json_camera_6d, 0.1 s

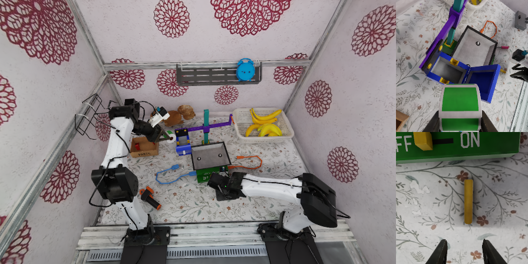R 129 308 814, -3 44 90, 99 -8 7, 38. L -154 16 769, 68 28 68, 53 46 -72, 39. Camera 881, -2 -64 -77
{"right": {"position": [0.129, 0.308, 0.814], "rotation": [-0.108, -0.892, 0.438, 0.994, -0.084, 0.074], "gripper": 0.038}, "left": {"position": [-0.154, 0.016, 0.769], "rotation": [0.514, -0.843, -0.158, 0.529, 0.457, -0.715], "gripper": 0.039}}

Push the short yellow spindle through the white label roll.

{"right": {"position": [0.134, 0.304, 0.815], "rotation": [-0.113, -0.899, 0.423, 0.994, -0.097, 0.058], "gripper": 0.038}, "left": {"position": [-0.089, 0.003, 0.715], "rotation": [0.454, -0.793, -0.405, 0.345, 0.576, -0.741], "gripper": 0.000}}
